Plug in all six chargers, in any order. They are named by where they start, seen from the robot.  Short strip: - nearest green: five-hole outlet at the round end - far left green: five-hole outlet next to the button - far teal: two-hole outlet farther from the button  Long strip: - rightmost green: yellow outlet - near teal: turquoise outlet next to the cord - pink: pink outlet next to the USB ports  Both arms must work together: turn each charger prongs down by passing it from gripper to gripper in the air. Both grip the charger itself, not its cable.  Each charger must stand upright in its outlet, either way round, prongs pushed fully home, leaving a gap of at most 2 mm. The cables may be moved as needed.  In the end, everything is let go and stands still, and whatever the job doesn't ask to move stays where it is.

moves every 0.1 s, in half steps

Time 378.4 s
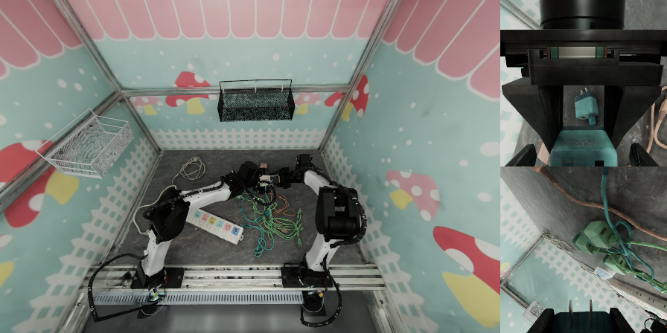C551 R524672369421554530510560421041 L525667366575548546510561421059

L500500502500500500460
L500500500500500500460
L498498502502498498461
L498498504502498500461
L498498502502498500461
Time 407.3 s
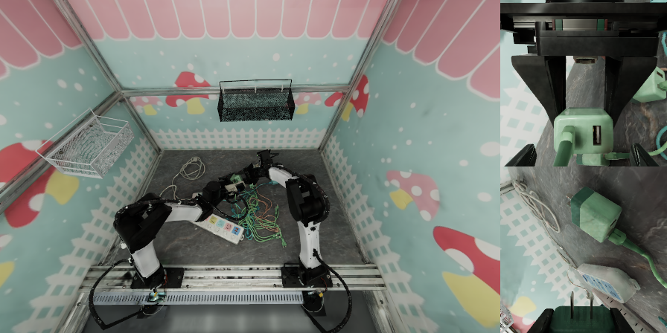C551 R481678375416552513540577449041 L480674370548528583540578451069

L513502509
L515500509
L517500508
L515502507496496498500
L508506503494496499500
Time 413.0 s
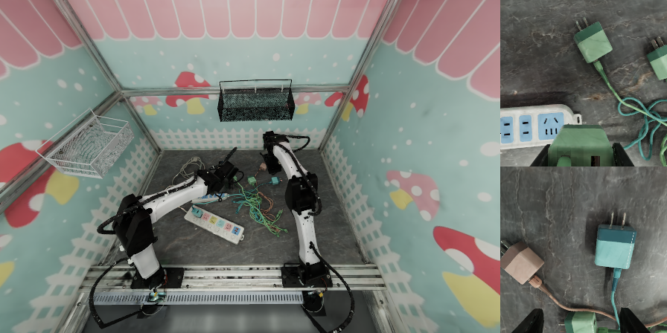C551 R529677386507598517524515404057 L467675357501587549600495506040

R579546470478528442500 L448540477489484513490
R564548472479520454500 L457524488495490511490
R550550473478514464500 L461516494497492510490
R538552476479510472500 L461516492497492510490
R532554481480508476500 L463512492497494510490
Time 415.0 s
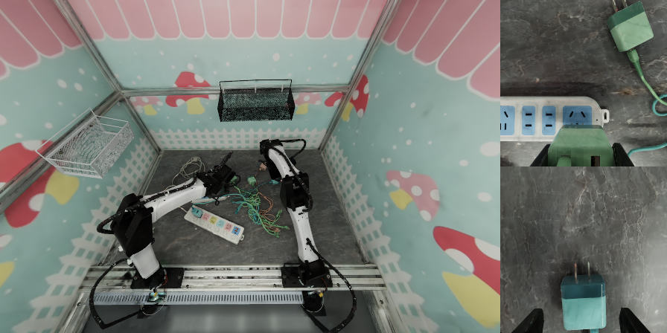C551 R538687383532595503515498401057 L461679355493589545599501512040

hold
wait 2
L496502500502498498490
L490502503
L492502503
L497500508504498496490
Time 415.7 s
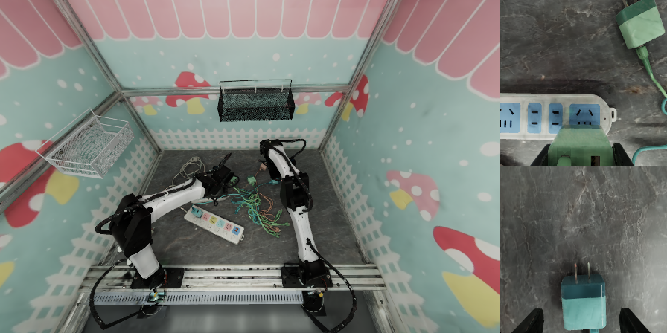C551 R538687383532595503515498401057 L459681355492589544599502513040

L503498510506500495490
L505500510
L505498510
L507496509
L507494507
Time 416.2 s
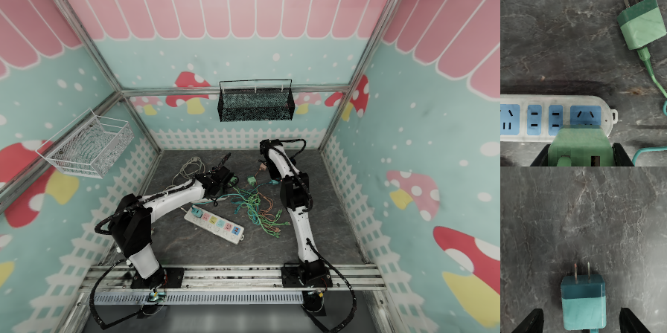C551 R538687383532595503515498401057 L458681355493589545599501513040

L505494508
L505496506
L505496506
hold
hold
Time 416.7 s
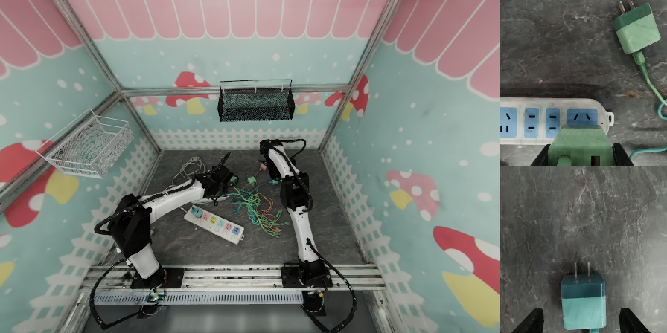C551 R538688383531595503515498401057 L459681356494588546599500513040

hold
L500504500
L500510500
L500512500
L500514500
L500512500
L500514498
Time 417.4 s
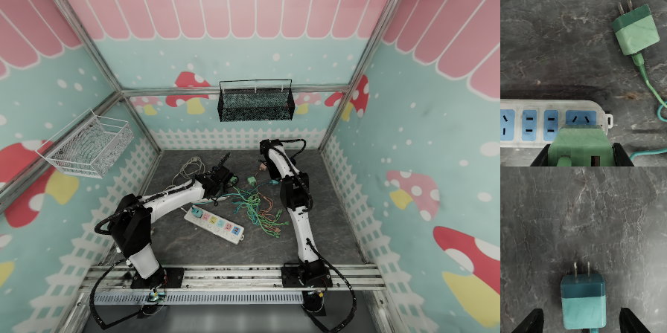C551 R538688383531595503515498401057 L459681356495588547599499513040

L500514498
L498514498
L500510498
L500510498
L498512496
L498512496
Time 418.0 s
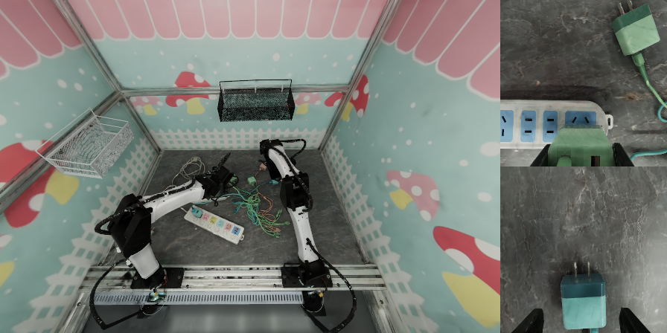C551 R538688383531595503515498401057 L459682356495588547599499513040

L498510496
L500508498
L500506500
L500506500
L500506500
L500506500
L500506500
L500506500
L500506498
L500504498
L502502500
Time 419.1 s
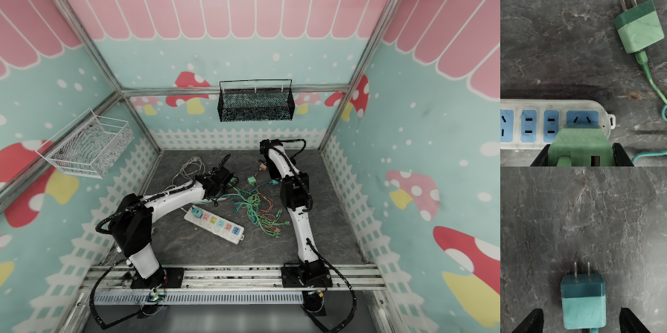C551 R538687383531595503515498401057 L459683356494588547599500513040

hold
hold
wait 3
R502498500 L500508498498500500490
R506494501504498502500 L498518496
R506498501 L497526494496502502490
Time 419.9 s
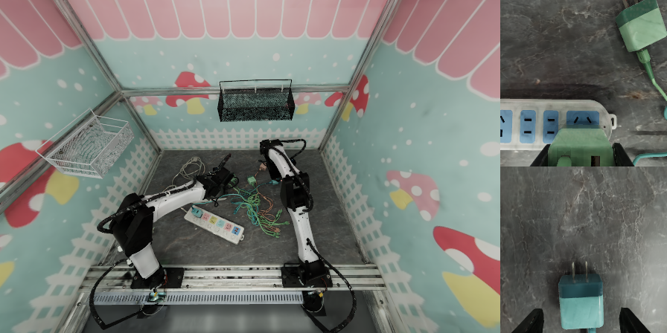C551 R538687382531595502516497401057 L459684356494588546599500513040

R502502504504494502500 L495530490494502503490
R497506512506494501500 L493536487492502503490
R497514512504494502500 L490542483488500505490
R501520510 L486552477487500507490
R503522512 L483560472483500510490
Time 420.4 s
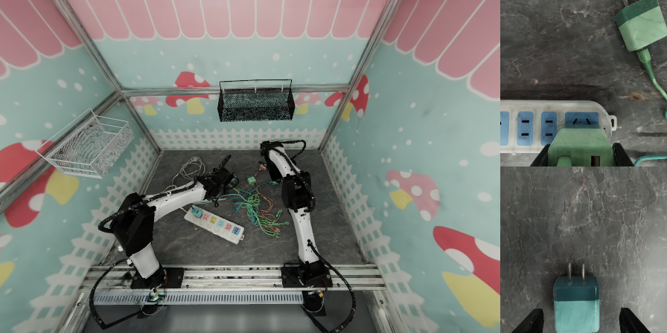C551 R538689381531595504519497402057 L459684356494588546599500513040

R503522512 L479572466479500510490
R505520514 L474582458475502512490
R505522514 L471590453473502515490
R507520513 L469590451472500517490
R500500500500500500500 L500500500500500500490
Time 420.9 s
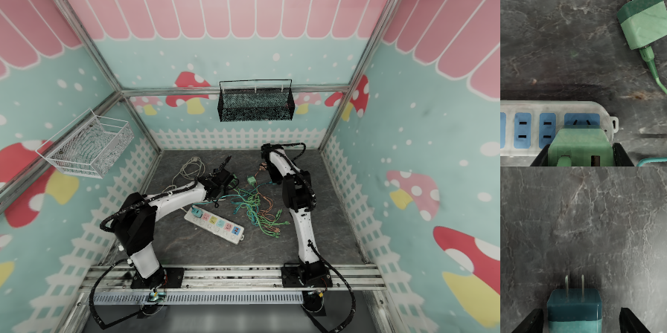C551 R540694381531595503519497402057 L459686356494588546599500513040

R500500500 L500500500
hold
R500496504
R499502506
R499508508
R499512510504500502500
R499518512
R499522512
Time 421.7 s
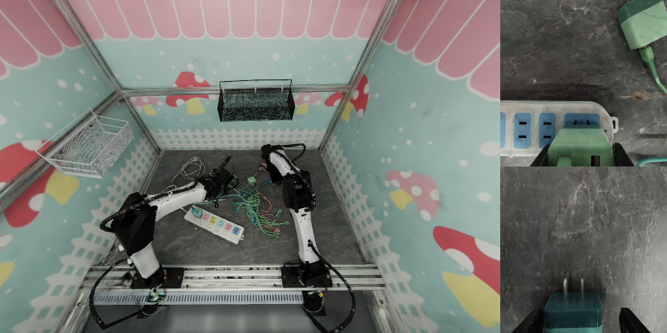C551 R540695382531595504520497402057 L459686356494588546599500513040

R497520514
R499520512
R499520508
R501520506
R501520506
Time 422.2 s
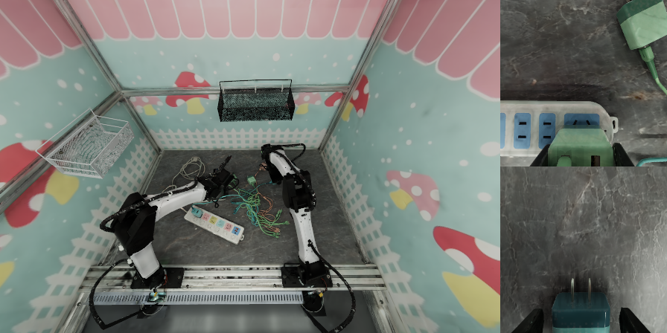C551 R539695383531595506520499402057 L459686356494588546599500513040

R500520504
R500520504
R500520504
R500518502
R502518500
R500516500
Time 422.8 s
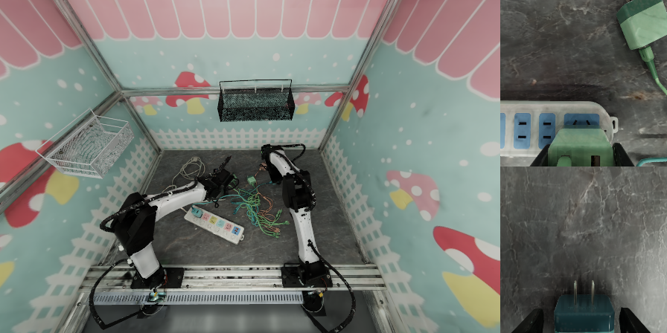C551 R540696383530595506520499402057 L459686356494588546599500513040

R500512500
R500506500
hold
R500496502
R500496502
R500496502
R500496502
R500496502
R500496502
R500496502
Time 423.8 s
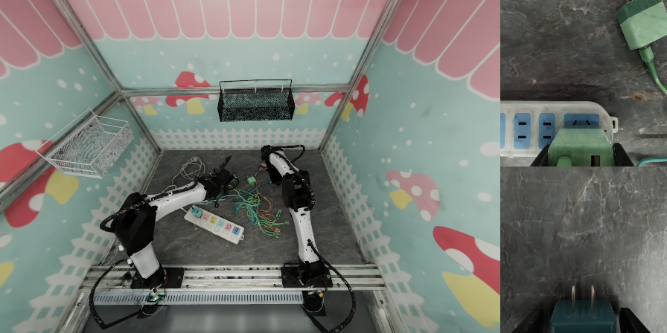C551 R540698383531595505519499402057 L459686356494588546599500513040

R500496500
hold
hold
R500498500500498500460 L500502498498500500517
R500498500500498500460 L498502498498500500517
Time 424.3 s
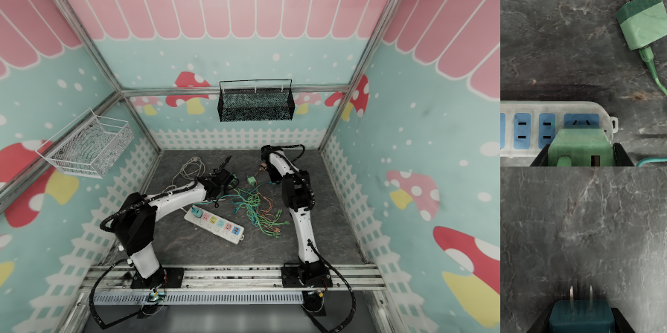C551 R540697383531595505520499402041 L459686356494588547599500513048

R500498500500498500460 L500502498498500500515
R500498500502500500460 L498504496
R500498500502500500460 L498486480496514502500
L498468464496528502500
R494474499 L475448448496558502500
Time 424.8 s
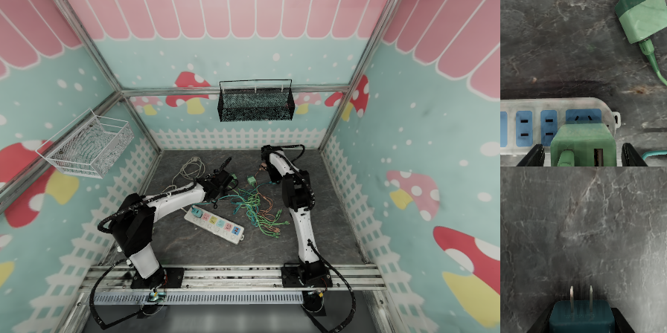C551 R540697383530595505520499402041 L458686354496589546600502506056

R490450499 L454428438498584498500
R456442520513504527490 L417414458500602498500
R426446541528508556490 L400406484504612496500
R397466554536506583490 L427392529504604496500
R376464568548502602490 L459384556502596498500
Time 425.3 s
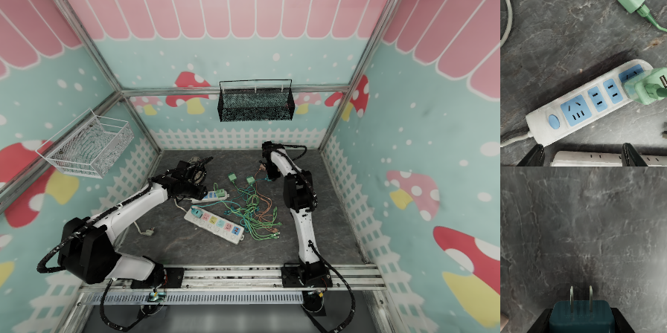C551 R531694387508599512517511402041 L436671352517590540592501460056

R373438577557494615490 L506358560506602497500
R369416581566486620490 L526344544508608497500
R375384562572476618490 L553376531525610508500
R380358546576466615490 L576408537542610514500
R400350526572462597490 L609452546558606514500
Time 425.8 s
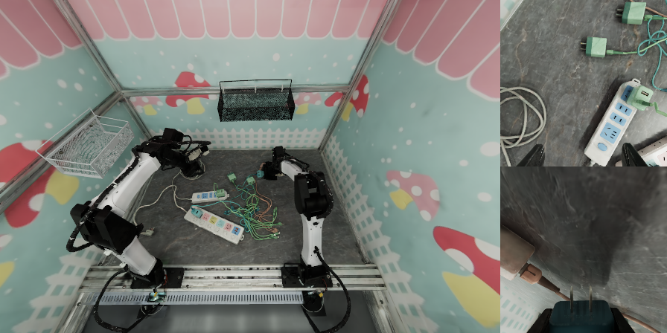C551 R515691390449579534503542409041 L440647368535585539554516417056

R417346516566462580490 L637466565571602509500
R439368516554472555490 L665474564581598490505
R455390514540480536490 L681472561588594473505
R467412513531486525490 L684494548577582464506
R477428510524490518490 L685510544569572461500
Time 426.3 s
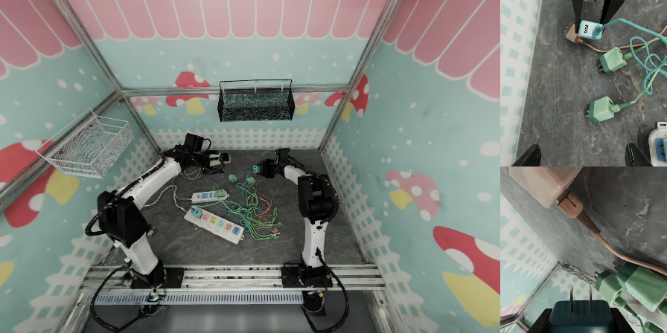C551 R508681392429557541499558418041 L468653377560569541506547412062

R480436506519490514490 L667526546553550467505
R482440504517492512490 L647532548540534474500
R486446505515494511490 L613516543530520479505
R490460505513496507490 L586500536524512482500
R496484502506498503490 L557464529522508482500
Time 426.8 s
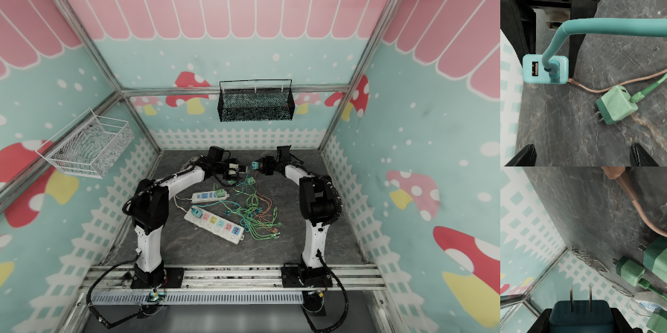C551 R506672393424549543498564423041 L488671382571560537496556418069

L542440522520506482500
R502512500 L534434517519504484500
R502512500 L529440513515504486500
R502512500 L527446509513506487500
R502512500 L527448509513506487500
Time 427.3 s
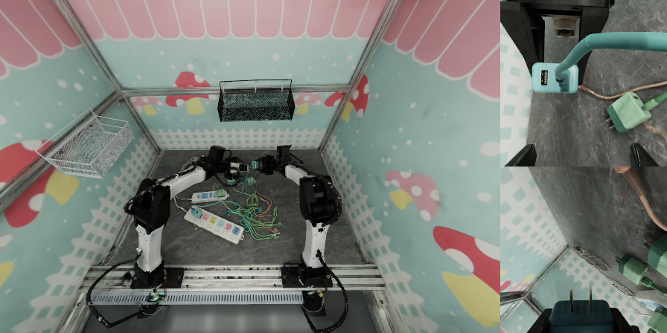C551 R505672393424548543498565424041 L490668384573556540497561421069

R502512500 L525454506511504489500
R502510500 L518470500505504491500
R502510502 L512486497
R502508502 L504492498
R502508502 L498496500
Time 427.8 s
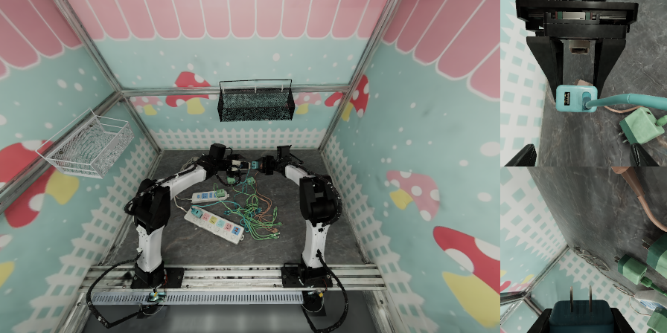C551 R505672393424548543498565424041 L493664385576551541499563423069

R502508502
R502508502
R500508500
R500508500
R500508500
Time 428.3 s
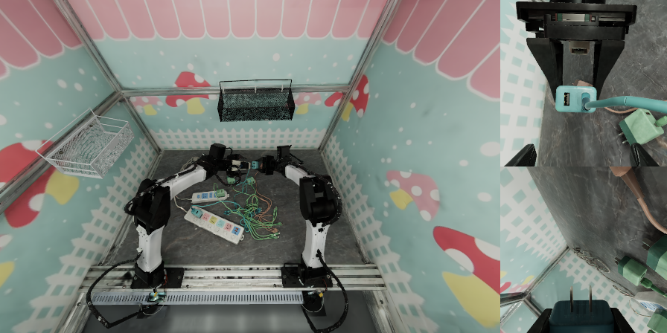C551 R506672393424549543498565424041 L493664385576551540499563423069

R500506500
R500506500
R500506500
R500506500
hold
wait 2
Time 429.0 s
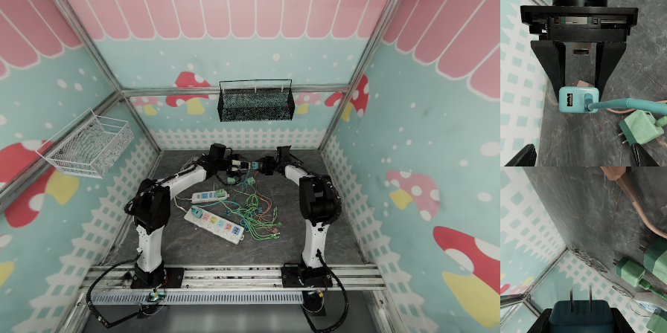C551 R506673393424549543498564423041 L493664385576551540499563423069

hold
L511510509
L522522520502500502500
L533534531
L539552532
L532552523
L532540515
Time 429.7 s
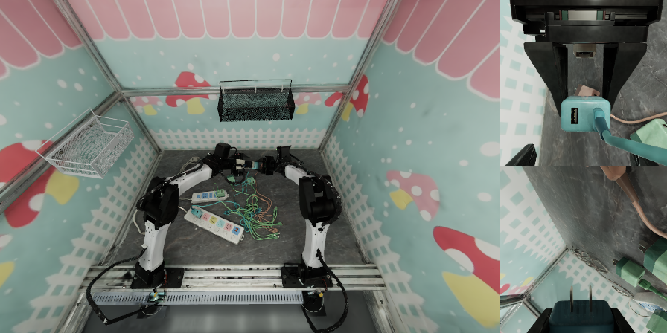C551 R506673393424549543498564423041 L498667389577550540498564423069

L529526511500498502500
L531520511
L529524509
L521530508
L519530508498496504500
